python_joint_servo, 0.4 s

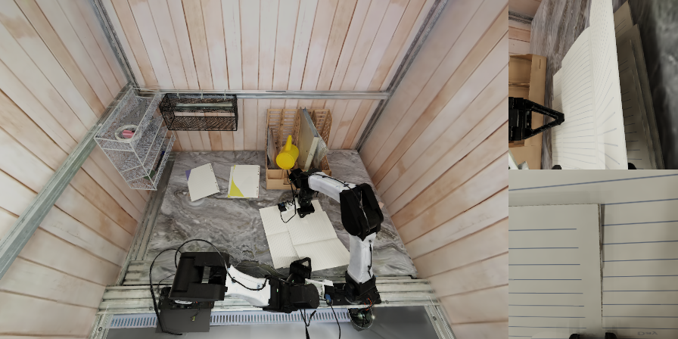R joints 22 118 85 -64 -2 -75, 320 -167 21, -16 -1 -99, 98 12 -16, 16. L joints -94 106 53 15 -46 39, 85 -139 86, 67 -59 -44, -54 0 -84, 36. Camera -113 68 884, 63 -2 -77, -2 -100 1
right.servo_j([0.388, 2.063, 1.477, -1.125, -0.031, -1.307])
right.gripper.move(0.016)
left.servo_j([-1.648, 1.854, 0.918, 0.253, -0.803, 0.682])
left.gripper.move(0.036)

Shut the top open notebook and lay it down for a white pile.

right.servo_j([0.390, 2.014, 1.498, -1.199, -0.047, -1.230])
left.servo_j([-1.601, 1.867, 0.773, 0.595, -0.704, 0.766])
left.gripper.move(0.000)
